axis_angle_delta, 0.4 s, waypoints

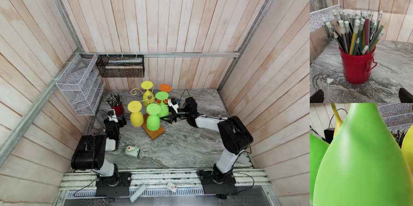R 332 12 213, 4 99 -9, 98 -5 -18, 81. L 377 333 127, 97 15 -20, 16 -99 4, 92. Camera -124 66 882, 63 -1 -78, -2 -100 0

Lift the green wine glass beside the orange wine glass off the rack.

right position: 0.5 -4.9 0.2; rotation: 0.95 -0.29 -0.15 2.8; gripper: 7.1
left position: 0.0 0.0 0.0
